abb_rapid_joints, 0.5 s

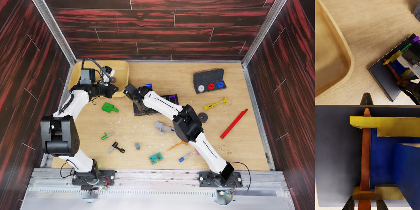R joints 50 143 127 -65 9 42, 355 78 34, 22 2 -97, 12 -99 0, 26. L joints 0 95 68 -25 33 12, 422 219 153, 51 -54 -67, -47 -83 30, 0. Camera -137 -15 981, 49 2 -87, 2 -100 -1
T_ROB_R: MoveAbsJ [49.5,142.9,127.1,-64.7,8.9,42.2], vmax, fine, tool0;
T_ROB_R: g_MoveTo 26.2;
T_ROB_L: MoveAbsJ [0.1,95.4,67.6,-24.9,33.1,11.7], vmax, fine, tool0;
T_ROB_L: g_MoveTo 0.0;

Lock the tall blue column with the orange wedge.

T_ROB_R: MoveAbsJ [49.5,142.7,127.9,-65.7,9.0,42.3], vmax, fine, tool0;
T_ROB_R: g_MoveTo 25.8;
